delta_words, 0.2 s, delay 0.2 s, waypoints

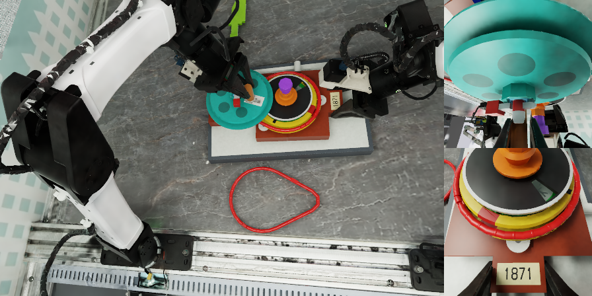R 110 662 312, -71 71 2, 4 1 100, 50. L -69 572 312, 46 86 -20, 41 -1 91, 15. Camera 712, -19 93 32, 98 20 0

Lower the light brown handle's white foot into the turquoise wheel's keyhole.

R right 1 tipaway 0 close 41 L right 1 down 5 near 2 tipnear 1 close 15
